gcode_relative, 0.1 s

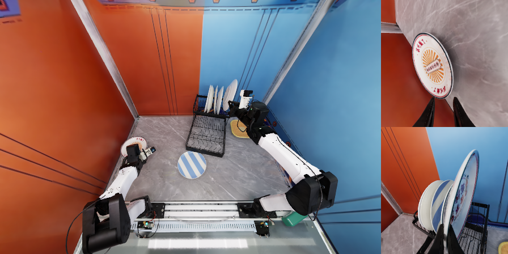R 475 -172 383, 94 34 -5, 32 -92 -22, 5. L 296 414 83, 60 37 -71, -57 -42 -70, 28. Camera -56 58 795, 65 0 -76, 0 -100 0

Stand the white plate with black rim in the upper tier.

T1 G91 G1 X3.7 Y0.5 Z-1.8 A-0.3 B0.1 C0.0 S0.0
T2 G91 G1 X-0.5 Y0.5 Z-2.3 A0.0 B0.3 C-0.3 S28.3
